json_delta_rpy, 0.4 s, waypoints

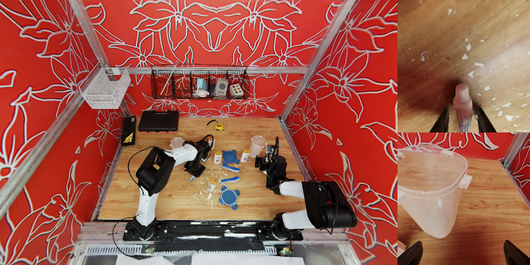R 358 -321 83, 89 -13 -43, -8 -99 14, 94. L 282 86 13, -3 2 -100, -57 -82 0, 32. Camera -128 62 873, 65 0 -76, 0 -100 0

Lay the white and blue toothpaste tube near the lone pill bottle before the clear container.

{"left": {"position": {"x": 3.0, "y": -2.4, "z": 1.1}, "rotation": {"roll": -0.5, "pitch": -0.6, "yaw": 0.0}, "grip": 0.11}}
